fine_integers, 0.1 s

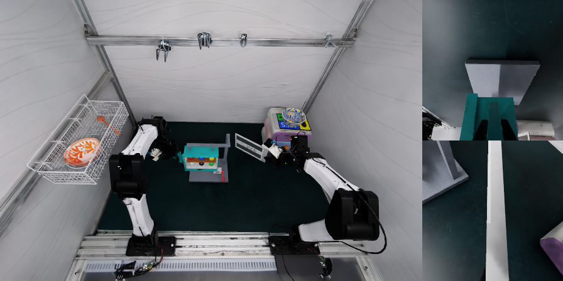R 361 -230 152, 51 50 -70, 77 -63 12, 4. L 364 224 145, -2 -42 -91, 100 -1 -2, 10. Camera -125 64 865, 64 -2 -76, -1 -100 1
36130,-23037,15219,-24140,-12153,-10855,443,36370,22398,14495,19963,19839,-4581,1007

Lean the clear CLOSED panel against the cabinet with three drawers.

39267,-24739,13915,-26499,-8368,-11627,0,36379,22397,14495,19964,19838,-4574,0
